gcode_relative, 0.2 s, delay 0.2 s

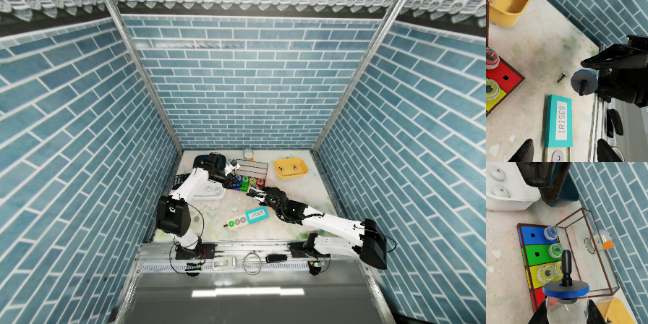R 265 -33 205, 77 46 -44, 62 -39 68, 31. L 287 73 222, -10 -88 -46, -78 -22 59, 51. Camera -107 61 891, 63 -1 -77, -1 -100 1

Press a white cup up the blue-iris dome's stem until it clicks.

T1 G91 G1 X0.5 Y1.0 Z-0.4 A-0.1 B0.1 C0.1 S19.4
T2 G91 G1 X-6.0 Y4.7 Z-17.9 A7.8 B-0.7 C1.2 S52.1
